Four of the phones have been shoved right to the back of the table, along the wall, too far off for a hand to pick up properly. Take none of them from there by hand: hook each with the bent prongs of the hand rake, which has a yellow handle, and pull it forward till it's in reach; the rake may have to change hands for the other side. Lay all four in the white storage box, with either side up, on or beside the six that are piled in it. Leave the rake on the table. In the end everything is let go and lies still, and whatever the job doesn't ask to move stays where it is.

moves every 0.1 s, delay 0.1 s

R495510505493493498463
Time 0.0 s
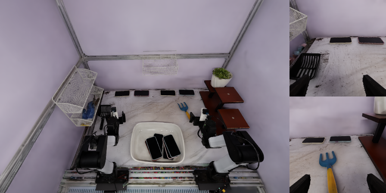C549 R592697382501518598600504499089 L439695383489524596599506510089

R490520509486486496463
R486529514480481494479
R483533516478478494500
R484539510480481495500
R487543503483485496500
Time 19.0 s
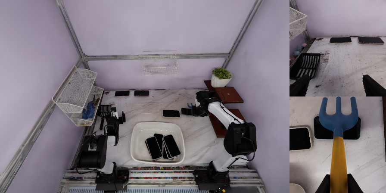C549 R589699379504595532599501486023 L439695383489524596599506510089

R500492500503500499490
R500495500
hold
hold
R499502500
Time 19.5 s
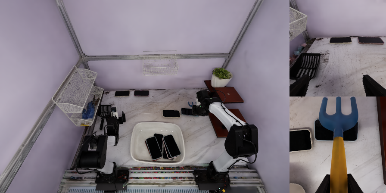C549 R588696379505594535599500486023 L439695383489524596599506510089

R499502500
R499502500
R500502500
R500502500
hold
R500502500
R500502500
R500502500
R500502500
R500502500
R500502500
R500502500
R500502500
R488505506501499500490
R476508513503498499490
R459513523505497499490
R449515531507498499490
R445514538510499500490
R444511541512501500490
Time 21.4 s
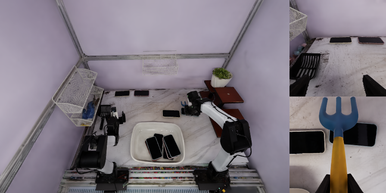C549 R572703385503593538600499494023 L439695383489524596599506510089

R445509543514501500490
R445509543514501500490
R445509543514501500490
R445510543513501500490
R445510543513501500490
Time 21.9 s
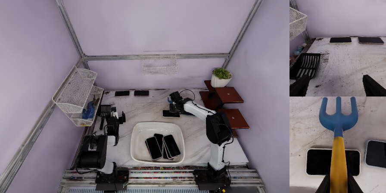C549 R545710401500586551600500500023 L439695383489524596599506510089

R444510542513501500490
R445511540513501499490
R445511539513501499490
R458516534510501499490
R472520530508502499490
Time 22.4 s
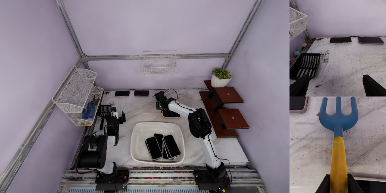C549 R523716415498579561600499505023 L439695383489524596599506510089

R490525524505503499490
R500528521504504499490
R504525515503504499490
R505520512503503500490
R506509511504503500490
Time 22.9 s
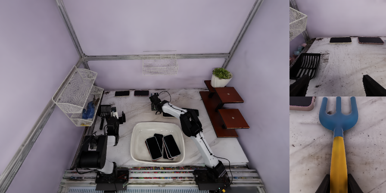C549 R518726419498578563600499505024 L439695383489524596599506510089

R506506508502503500490
R507507506501503499529
R508508505501503499529
R508508505501503499525
R508509504500503498500
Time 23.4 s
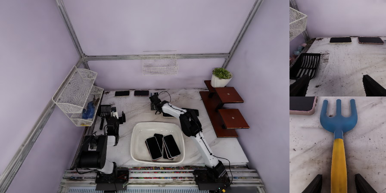C549 R518725421497576565600500505051 L439695383489524596599506510089

R508510502499502498500
R506509500
R503504500
R501503499
R501503498
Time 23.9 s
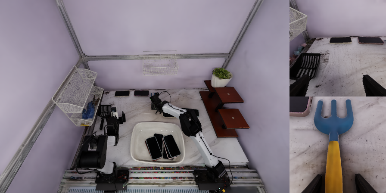C549 R520726422499576565600499503051 L439695383489524596599506510089

R501503498
R501503498
R501503498
R501503498
R501503498
R501503498
R501503498
R501503498
R501503498
R501503498
R501503498
R500503498
R500503498
R501503498
R501503498
R501503498
R501502498
R501502499
R501502499
R500502498
R499484500502500501500
R498466502505500503500
R505453497504488500538
R512440492503477497538
R518441488500463493521
R517443489499454492500
R516450487498447490500
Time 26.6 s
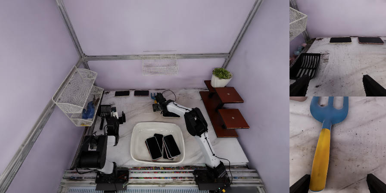C549 R531721415490583554594491532088 L439695383489524596599506510089

R515459482497444488500
R514466477495442487500
R514469474494440487500
R514466474494440487500
R515463477496440488500
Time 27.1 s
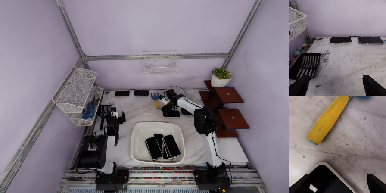C549 R542720407481594530560487579088 L439695383489524596599506510089

R514475477494444489500
R515494473490448489500
R508514477489462492500
R503525480489475496500
R497514488494486500500
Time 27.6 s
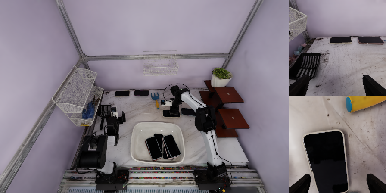C549 R550721400485599506512495599088 L439695383489524596599506510089

R493498498499492503500
R491486504503495505500
R490484506504496505500
R490484507504497505500
R490484507504497505500
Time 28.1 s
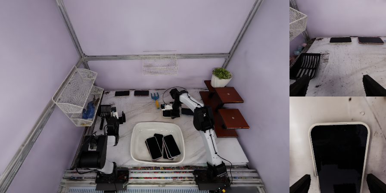C549 R550725398487599501507500600088 L439695383489524596599506510089

R491485506504498505500
R493489504503498504500
R496492502502499502500
R497492503
R498493503
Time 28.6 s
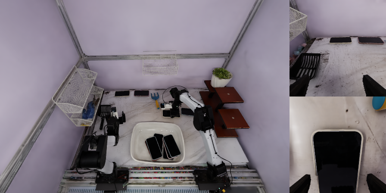C549 R549723399483598503505498600088 L439695383489524596599506510089

R498493502
R499495501
R499495501
R500495501
R500496501
R500496501
R500496501
hold
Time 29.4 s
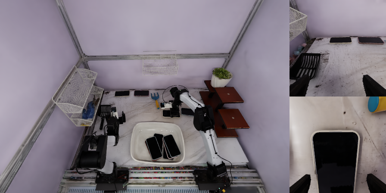C549 R548721399482598504505497600088 L439695383489524596599506510089

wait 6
R501510498498500499500
R502519497496500499500
R502523496495500498500
R502527494494500498500
R502532493493500498500
R503537492492500497500
R503541490491500497500
R504542489490500497500
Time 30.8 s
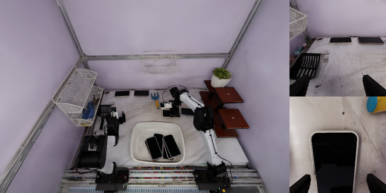C549 R548723400483598503505498600088 L439695383489524596599506510089

R503531491492500497460
R503521493494500498460
R502514495496500499460
R502512496497500499460
R500496491497495499460
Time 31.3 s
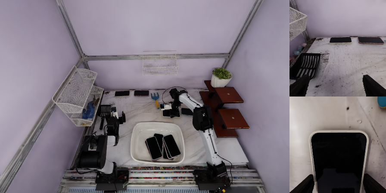C549 R548726399483599501505500600075 L439695383489524596599506510089

R499480487498490499490
R498458481499484499490
R497438479500480500490
R492424472502475501490
R489421464503472502490
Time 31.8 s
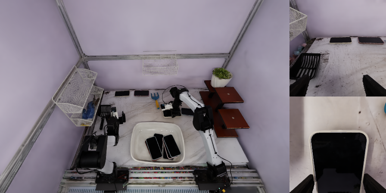C549 R548714396484599499490499599075 L439695383489524596599506510089

R487439445501471501490
R486458432499471501490
R484480424498472500490
R481493425498473501490
R478500432500475502490
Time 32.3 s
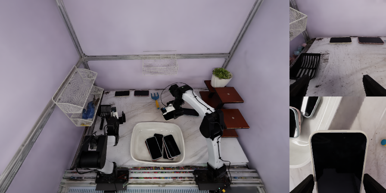C549 R542696371485599495456498590075 L439695383489524596599506510089

R477501437502476503490
R477501438503477504490
R477499438503477504490
R478505441503480504490
R479511444502482504490
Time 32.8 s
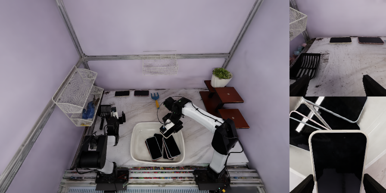C549 R534696344485599493431494572075 L439695383489524596599506510089

R484524455501488503490
R486532464500493502490
R488538474
R487540477
R489527487501502503490
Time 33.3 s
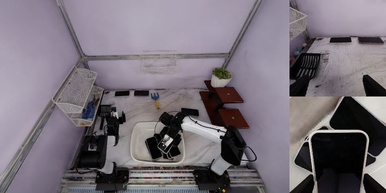C549 R530709326486599490421495561075 L439695383489524596599506510089

R491513496501503503490
R492502503502503503490
R495500503501503502490
hold
hold
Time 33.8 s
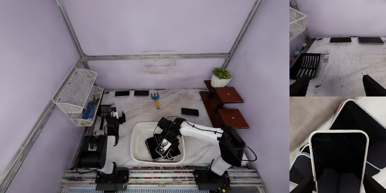C549 R527711326484598492422492562075 L439695383489524596599506510089

hold
hold
hold
R505506497498500497490
R510511496496500495490
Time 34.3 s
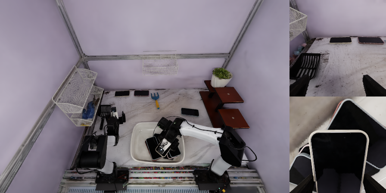C549 R528711325484598492423492563075 L439695383489524596599506510089

R511516495494499493490
R511522494493499492490
R510520495493499492490
R509517495494499493490
R508512496495499495515
R508510496496499496515
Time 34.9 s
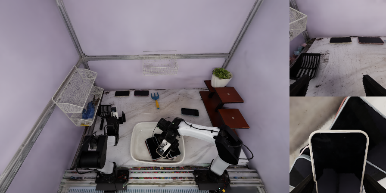C549 R528714325487599490423496564075 L439695383489524596599506510089

R508509496496499496514
R508509496496499496500
R507509496496499496500
R506508496496499496500
R504506496497499497500
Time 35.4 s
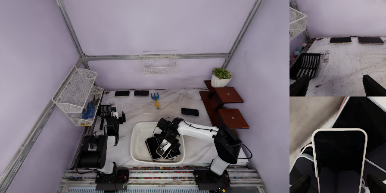C549 R530716325490599487423501563088 L439695383489524596599506510089

R502502497
hold
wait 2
R502481501
R503463503
R511447515501504501500
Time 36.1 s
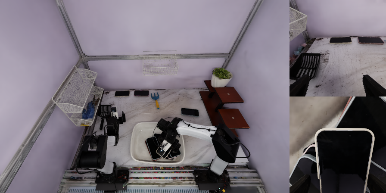C549 R531714324492599485422504563088 L439695383489524596599506510089

R518438526502508502500
R532452540503514502500
R541469548503517501500
R546485551503519501500
R544490555504519501500
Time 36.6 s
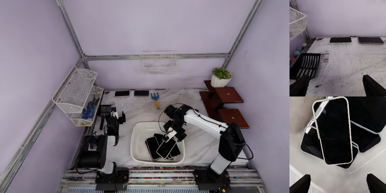C549 R543700340488598488437502578088 L439695383489524596599506510089

R541492559506519502500
R539494561506519502500
R539497562505519501500
R539496563506519501500
R539496564506520501500
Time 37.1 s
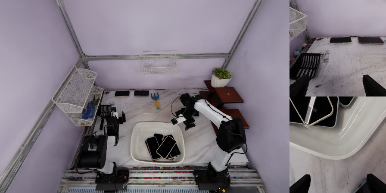C549 R562700363484599495463499593088 L439695383489524596599506510089

R540496562506520501500
R540501562505521501500
R539507561505523501500
R537519558504524501500
R535527557504525501500
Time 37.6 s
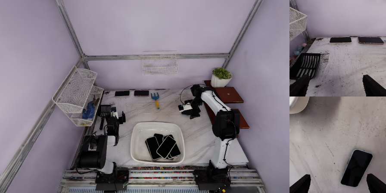C549 R581705388483599503492496600088 L439695383489524596599506510089

R531532555505524501500
R529533555506523501500
R519532540504516500500
R510531528502511500500
R503518517502506500500
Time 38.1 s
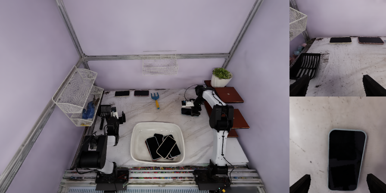C549 R590719398483599503513499599088 L439695383489524596599506510089

R500506515504504500500
R500497515505503500500
R500495515506503500500
R500495515506503499500
R500496514505502499500
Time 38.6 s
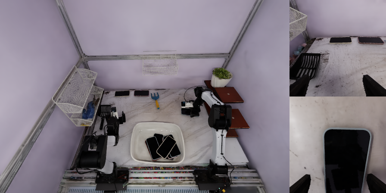C549 R590722400483599503515499599088 L439695383489524596599506510089

R501496512505502499500
R500497508503501499500
R500501503
hold
hold
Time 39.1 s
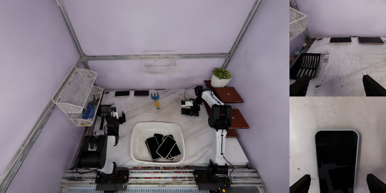C549 R590721402483598507517496599088 L439695383489524596599506510089

hold
hold
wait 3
R501509497498500500500
R501518495496500500500
R500522494494500500500
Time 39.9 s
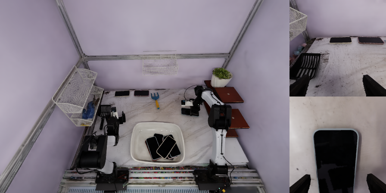C549 R590722402484598506517497599088 L439695383489524596599506510089

R500523493494500500500
R500519494495500500500
R500514495496500500500
R499516494496500500500
R499521492494500500500
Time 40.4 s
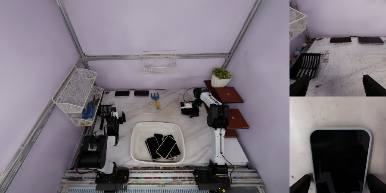C549 R590727401484599502517501599088 L439695383489524596599506510089

R500516493495500500460
R500511494497500500460
R500509492497500500460
R500506493497500500460
R496489490498495500460
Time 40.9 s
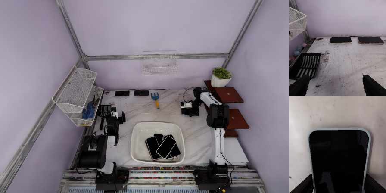C549 R590727402484599502517500599074 L439695383489524596599506510089

R492471487498491501490
R488449483498485501490
R484427482500481501490
R474417478502477501490
R467416468502475502490
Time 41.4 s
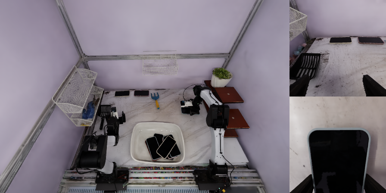C549 R587716401484599499503501600074 L439695383489524596599506510089

R455430453501474502490
R448443446501474502490
R443461442501475502490
R441475443501477502490
R442484447502479503490
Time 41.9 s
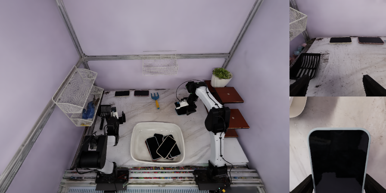C549 R564700381485598491469504595074 L439695383489524596599506510089

R443486453505480503490
R443484457506481504490
R442483457507481505490
R443483457506482505490
R444484455505482505490
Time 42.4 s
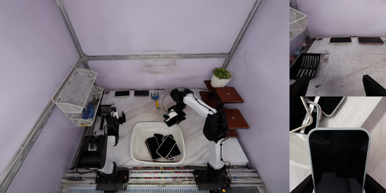C549 R539700363487599489443501582074 L439695383489524596599506510089

R444485455505483505490
R445485454504484505490
R447489455504485505490
R449493457504486504490
R458504465503491504490
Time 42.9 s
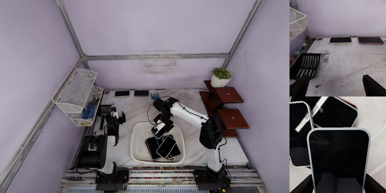C549 R516700345487599489424498565074 L439695383489524596599506510089

R465516473502495503490
R473529481
R477539484
R485529491501503501490
R490514497502503503490
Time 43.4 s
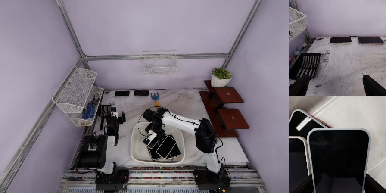C549 R507711337489599488422498562074 L439695383489524596599506510089

R494500500502502504490
R497496501501501503490
R499495500
R500495499
R500495499
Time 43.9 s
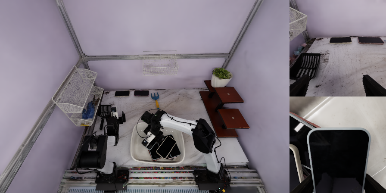C549 R506712337487599490423496563074 L439695383489524596599506510089

R500495499
R500495498
R500495498
R500495498
R500495499
R499495499
R499496500
R499498500
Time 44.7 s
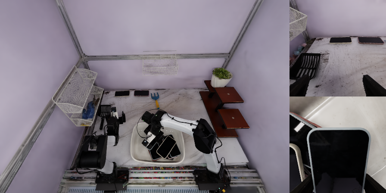C549 R506711337486599490423496563074 L439695383489524596599506510089

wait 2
R503506497499500499490
R507513495498500497490
R508519495497500496490
R507521497496500495490
R503516499497500497490
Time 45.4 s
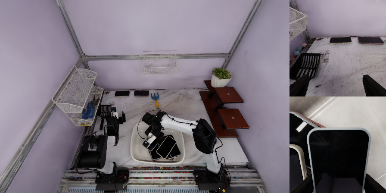C549 R508714335488599488423498563074 L439695383489524596599506510089

R501514499498500497490
R501514498498500497516
R502514498498500497516
R503514499498500496514
R503514499498500496500
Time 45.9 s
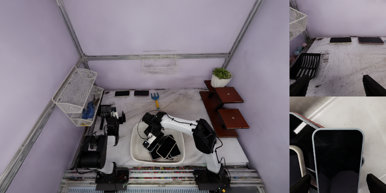C549 R507714336487598488423498563088 L439695383489524596599506510089

R504514499498500496500
R503513499498500496500
R503509499499500497500
R502505499
hold
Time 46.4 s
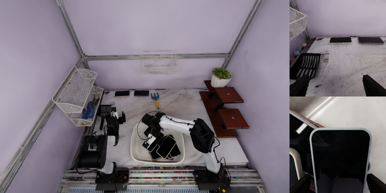C549 R508717335490599486423501563088 L439695383489524596599506510089

hold
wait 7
R501481501
R501463501
R504442502500503501500 L511502504499500500463
R508426503500507502500 L523504509498500499463
